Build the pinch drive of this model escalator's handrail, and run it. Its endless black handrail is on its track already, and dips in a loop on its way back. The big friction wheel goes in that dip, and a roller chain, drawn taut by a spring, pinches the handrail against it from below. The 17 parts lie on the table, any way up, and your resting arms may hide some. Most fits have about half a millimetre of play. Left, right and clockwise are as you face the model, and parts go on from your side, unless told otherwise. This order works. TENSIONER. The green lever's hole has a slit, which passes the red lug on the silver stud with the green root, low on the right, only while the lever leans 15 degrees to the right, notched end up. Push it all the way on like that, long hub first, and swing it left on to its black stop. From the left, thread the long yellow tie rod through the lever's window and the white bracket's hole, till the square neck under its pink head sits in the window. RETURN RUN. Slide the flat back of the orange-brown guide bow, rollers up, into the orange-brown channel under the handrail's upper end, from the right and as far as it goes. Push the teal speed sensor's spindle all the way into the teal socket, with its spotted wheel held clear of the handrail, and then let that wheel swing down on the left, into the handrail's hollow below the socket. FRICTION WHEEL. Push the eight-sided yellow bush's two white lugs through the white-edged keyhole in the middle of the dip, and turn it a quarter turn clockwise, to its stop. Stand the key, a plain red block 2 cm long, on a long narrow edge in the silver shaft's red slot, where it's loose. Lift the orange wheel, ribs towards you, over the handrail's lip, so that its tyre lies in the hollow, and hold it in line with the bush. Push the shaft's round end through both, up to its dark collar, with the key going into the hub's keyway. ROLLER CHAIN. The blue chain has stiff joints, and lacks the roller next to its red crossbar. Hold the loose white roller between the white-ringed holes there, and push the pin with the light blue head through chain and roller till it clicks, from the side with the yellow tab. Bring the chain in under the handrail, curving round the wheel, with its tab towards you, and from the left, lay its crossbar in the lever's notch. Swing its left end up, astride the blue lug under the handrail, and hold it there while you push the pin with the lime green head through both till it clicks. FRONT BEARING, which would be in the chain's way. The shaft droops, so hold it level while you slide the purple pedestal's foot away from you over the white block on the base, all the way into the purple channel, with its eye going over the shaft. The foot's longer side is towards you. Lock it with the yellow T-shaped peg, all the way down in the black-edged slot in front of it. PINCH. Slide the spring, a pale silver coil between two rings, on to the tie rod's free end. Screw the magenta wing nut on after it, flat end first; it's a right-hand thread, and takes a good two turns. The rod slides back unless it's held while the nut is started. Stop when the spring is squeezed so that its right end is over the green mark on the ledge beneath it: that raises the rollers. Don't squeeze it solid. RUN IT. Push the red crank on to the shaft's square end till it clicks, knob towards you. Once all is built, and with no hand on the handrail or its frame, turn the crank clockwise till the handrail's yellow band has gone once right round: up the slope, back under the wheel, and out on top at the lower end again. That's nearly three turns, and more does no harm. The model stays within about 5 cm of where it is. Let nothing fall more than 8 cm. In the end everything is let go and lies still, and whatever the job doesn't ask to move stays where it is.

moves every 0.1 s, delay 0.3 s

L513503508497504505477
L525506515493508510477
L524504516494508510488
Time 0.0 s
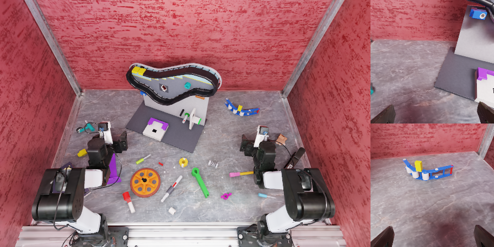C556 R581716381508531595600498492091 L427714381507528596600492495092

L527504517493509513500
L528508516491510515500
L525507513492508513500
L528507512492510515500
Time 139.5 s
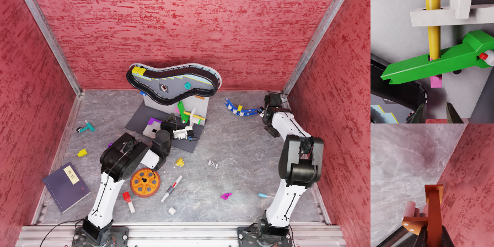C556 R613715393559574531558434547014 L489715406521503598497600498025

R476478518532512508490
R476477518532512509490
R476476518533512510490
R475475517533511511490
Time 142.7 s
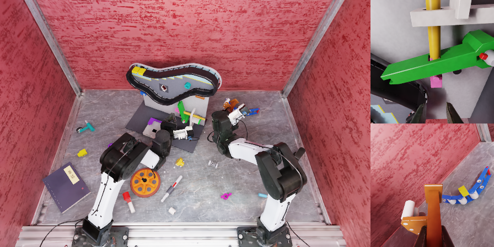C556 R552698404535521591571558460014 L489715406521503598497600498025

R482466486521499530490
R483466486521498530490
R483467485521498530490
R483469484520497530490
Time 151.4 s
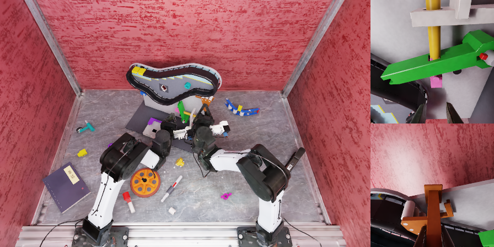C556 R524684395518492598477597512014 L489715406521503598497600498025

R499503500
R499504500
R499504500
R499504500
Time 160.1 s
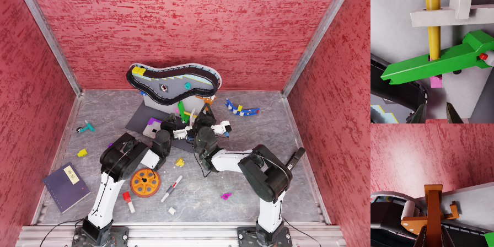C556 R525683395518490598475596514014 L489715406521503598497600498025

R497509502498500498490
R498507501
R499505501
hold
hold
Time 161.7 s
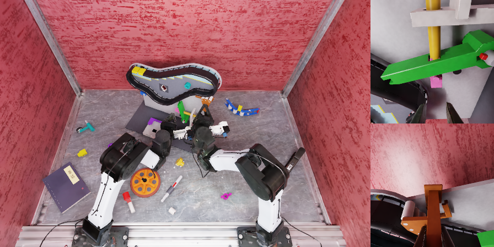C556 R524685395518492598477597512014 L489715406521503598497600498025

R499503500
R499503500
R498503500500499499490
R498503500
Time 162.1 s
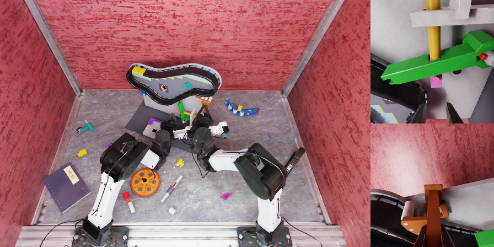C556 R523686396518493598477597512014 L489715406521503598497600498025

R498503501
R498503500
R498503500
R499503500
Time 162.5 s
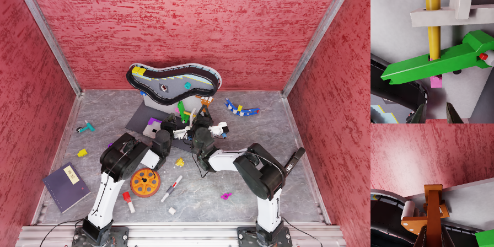C556 R523686396518492598477596512014 L489715406521503598497600498025

R499503500
R499503500
R499503500
R499503500
R499503500
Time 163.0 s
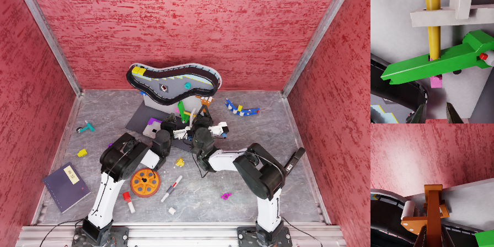C556 R523686396518492598477597512014 L489715406521503598497600498025

R499503500
R499503500
R499503500
R499502500
R499503500
R499503500
R499502500
R500502500
R500502500
R500502500
R499502500
R499502500
R499502500
R499502500
R499502500
R499502500
R499502500
R499502500499500498490
R499502501
R499502501
R499501501498500498490
R498501501
R498500501498500497490
R498500501498500497490
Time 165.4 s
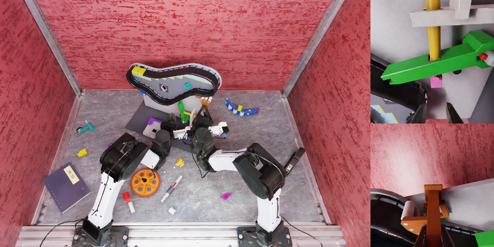C556 R523686396518492598478597512014 L489715406521503598497600498025

R498500502498500495490
R498499502497500494490
R497499502496500492490
R496498502495500491490
R495498502494500489490
R493497503493500488490
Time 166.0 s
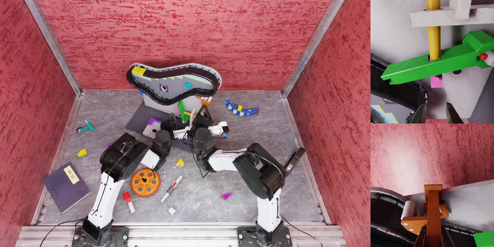C556 R523686396518492598481597512014 L489715406521503598497600498025

R491497502494499488490
R489497502494498488490
R490497502496497490490
R487497502496496490490
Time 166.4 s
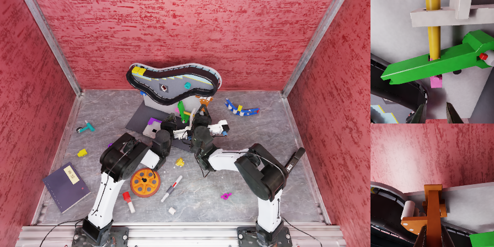C556 R523686396518494598488599508014 L489715406521503598497600498025

R484496503496494491490
R482495503496493491490
R500500500500500500490
R500500500500500500490
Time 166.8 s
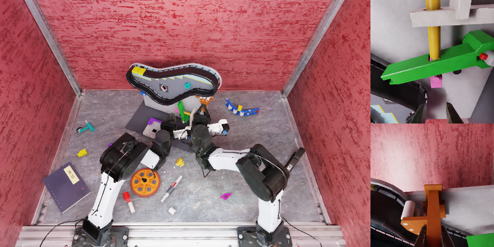C556 R523685396520496598494600506014 L489715406521503598497600498025

hold
hold
R497499499500498500490
R495497499500497499490
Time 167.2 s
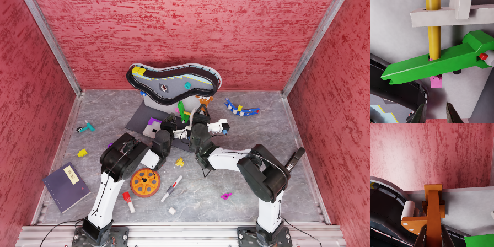C556 R522685396520497598497600504014 L489715406521503598497600498025

R495497499500497499490
R493495498501496499490
R491492497501494499490
R489491497501493498490
R486489496501492497490
R484487496501491497490
R482485495501490497490
R482486495502490498490
R482487496502490499490
R482487496502491500490
R481487496503490501490
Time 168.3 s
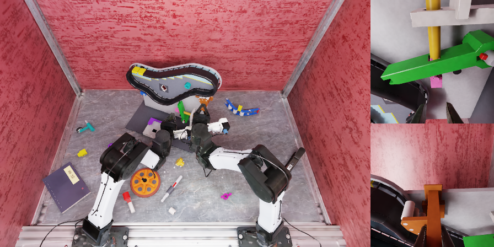C556 R522685396519498598500600502014 L489715406521503598497600498025

R481488496503490501490
R480488497502490501490
R479488497502490501490
R478488497502490501490
R478488498503489501490
R477487498503489501490
R476488498503489501490
R475489499502489501490
R474489499502488501490
R474489499502488501490
R473488500502488501490
R472488500503488501490
R471488501503487501490
R470488501503487501490
R470489501502488501490
R469490502502488501490
R468491502502488501490
R468491502502487501490
R468491502502487501490
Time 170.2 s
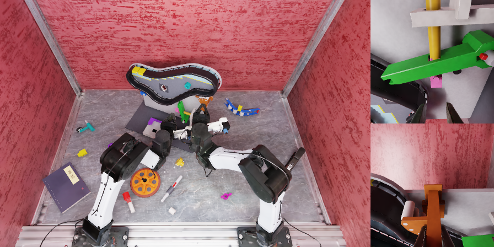C556 R522685396519498598502600502014 L489715406521503598497600498025

R467492503502487501490
R467492503502487501490
R466492503503487501490
R500500500500500500490
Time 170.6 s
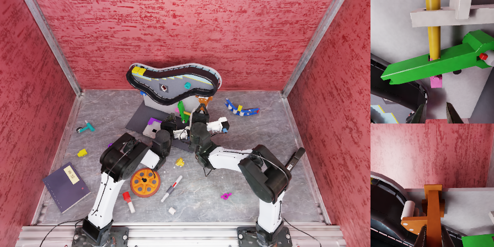C556 R522685396520499598502600501014 L489715406521503598497600498025

hold
hold
R498500500
R496495499501498501490
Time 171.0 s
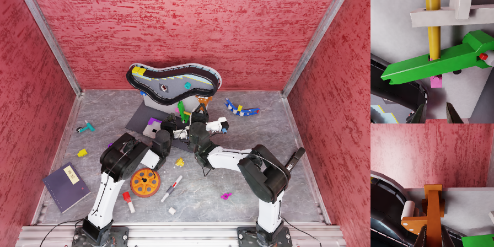C556 R521685396521499598503600501014 L489715406521503598497600498025

R494490498503498502490
R491485497504497504490
R489480496505497505490
R489481497505497505490
R489481497505497505490
R488481497505497505490
R488481498505497505490
R488481498505497505490
R488481497505497505490
R488481497505497505490
R488481498505497505490
R489482498506497505490
R490482498506496505490
R490483497506496505490
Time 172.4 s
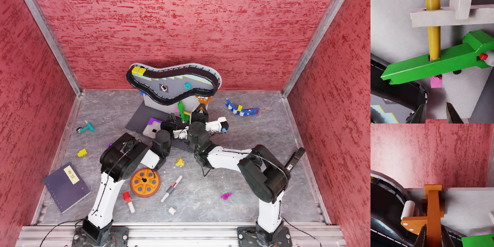C556 R521685396522499598503600500014 L489715406521503598497600498025

R491483498506496505490
R493485499505497505490
R496486500505498505490
R496487500505498505490
R498488501504499504490
R499490502504500504490
R498490502504500504490
R497490502504500504490
R496490502504499504490
R495490502504498504490
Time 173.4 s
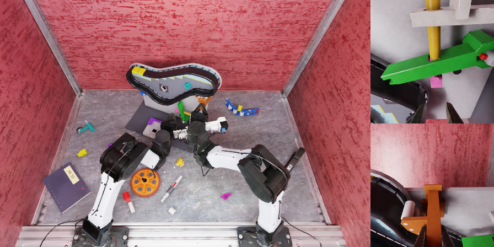C556 R521685396522499597503600500014 L489715406521503598497600498025

R495490502504498504490
R496490502504498504490
R496490502504498504490
R496490502504498504490
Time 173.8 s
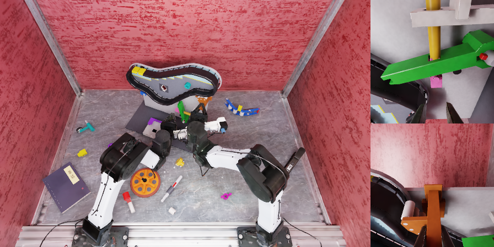C556 R521685396523499597503600500014 L489715406521503598497600498025

R496490501504498504490
R496490502504498504490
R496490502504498504490
R496490502504498504490
R498493502503499503490
R500495503502499502490
R500495503502499502490
R502498503502500502490
R503500503501501501490
R503500503
R502500503
R501500503
R500500503
R499500503
R499500503
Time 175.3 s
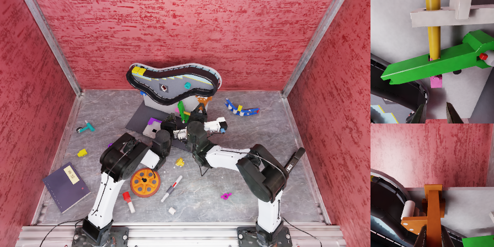C556 R521685396524499597503600500014 L489715406521503598497600498025

R499500503
R500500503
R500500503
R500500503
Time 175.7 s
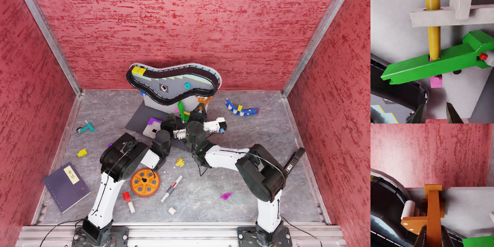C556 R521685396525499597503600500014 L489715406521503598497600498025

R500500503
R500500503
R500500503
R501500503500498501490
R502500503499497501490
R502499502498495501490
R503499502498494501490
R503500501497492501490
R503500501497491501490
R503500500496490501490
R503500500496491501490
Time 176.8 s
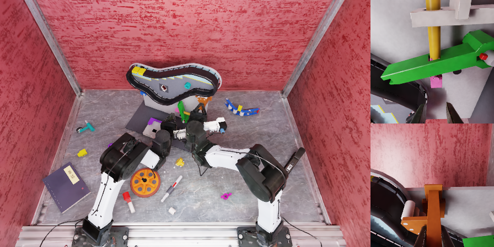C556 R521684396525500597502600500014 L489715406521503598497600498025

R500500500497492501490
R498500500497493501490
R497500500498493501490
R497500501498493501490
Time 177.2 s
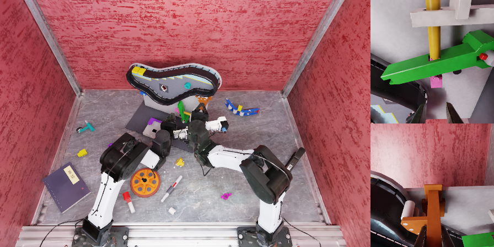C556 R521684396521502598502600498014 L489715406521503598497600498025

R496500501498494501490
R495500501498494500490
R494500502498494500490
R494500502498494501490
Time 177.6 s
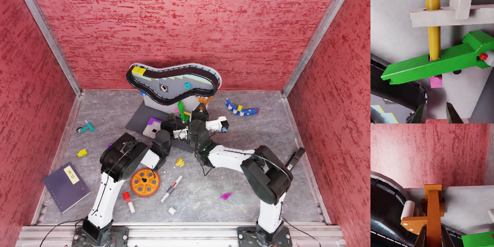C556 R521684396521502598501600497014 L489715406521503598497600498025

R494500502498494501490
R494500502498493501490
R494500502498494500490
R494500502498494500490
R494500502498494501490
R494500502498494501490
R494500502498494501490
R494500502498494500490
R497500501499493500490
R499501500501493500490
R502502500502493499490
R502502500502493499490
R499501498501493499490
R500502496501496500490
R500500500500500500490
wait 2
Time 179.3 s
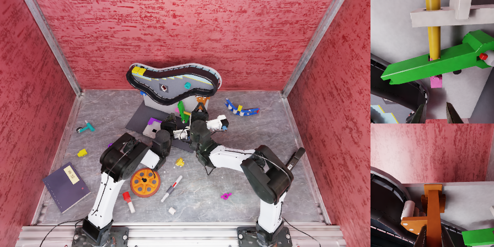C556 R520684397514501599502600499014 L489715406521503598497600498025

hold
hold
R500500500
R498501500500501500490
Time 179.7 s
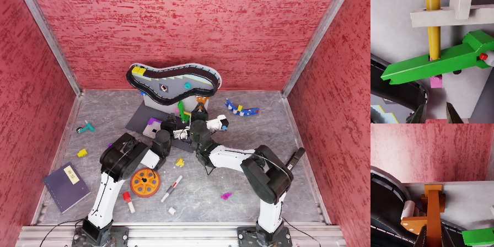C556 R520684397514501599502600499014 L489715406521503598497600498025

R497501500
R497501500
R497500500
R497500500
R496500500
R496500500
R496500499
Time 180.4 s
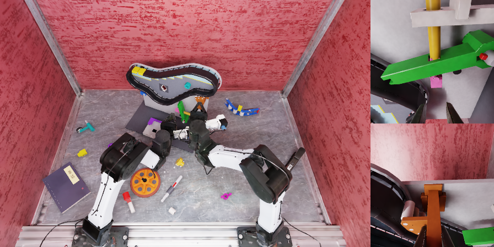C556 R519684398514501599502600499014 L489715406521503598497600498025

R497500499
R496500499500500500490
R496500499
R495500499
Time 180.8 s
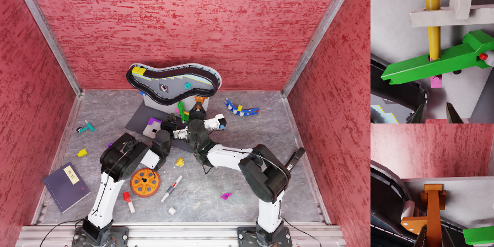C556 R518684398514501599502600499014 L489715406521503598497600498025

R495500499
R494500499500499500490
R494500498
R494500498
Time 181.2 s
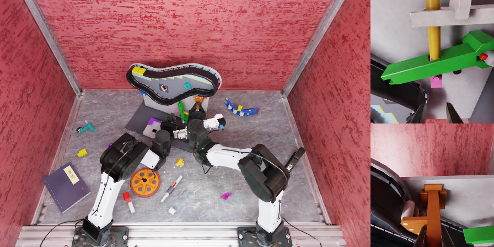C556 R517684398514501599502600499014 L489715406521503598497600498025

R493500498
R493500499
R493500499
R493500498
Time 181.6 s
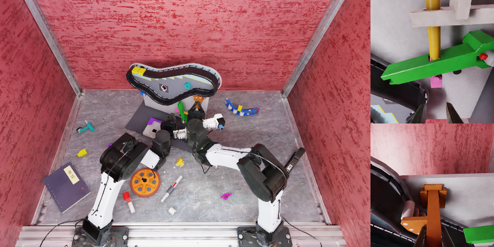C556 R516684398514501599502600499014 L489715406521503598497600498025

R493500498
R493500498
R493500499
R493500499
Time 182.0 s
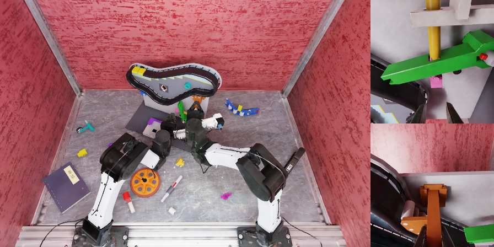C556 R516684399514501599502600499014 L489715406521503598497600498025

R492500499
R491500499
R491500499
R491500499
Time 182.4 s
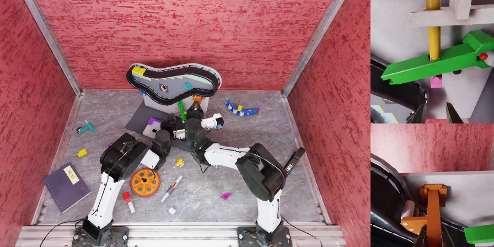C556 R515684399515501599502600499014 L489715406521503598497600498025

R491500499500497500490
R491500499500497500490
R491500499500497500490
R491500499500497500490
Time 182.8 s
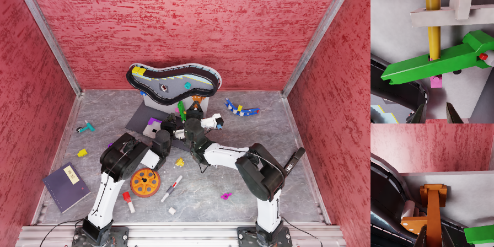C556 R515684399516501599502600499014 L489715406521503598497600498025

R491500499500497500490
R491500499500497500490
R491500499500497500490
R494500499
R497500499500499500490
R500500499
hold
R500500499500500500514
R500500499500500500512
R500500499500500500510
R514503503499505499500
R526505507499510499500
R526506507499510499500
R521506504498508499500
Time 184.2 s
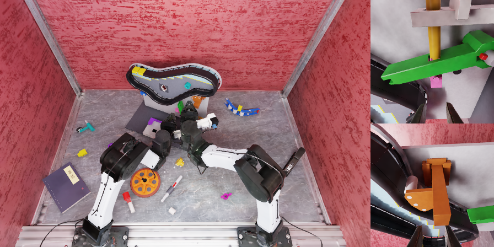C556 R508683397506500600501600500025 L489715406521503598497600498025

R516506502498507498500
R515506502498507498500
R515506501498506498500
R514506501498506498500
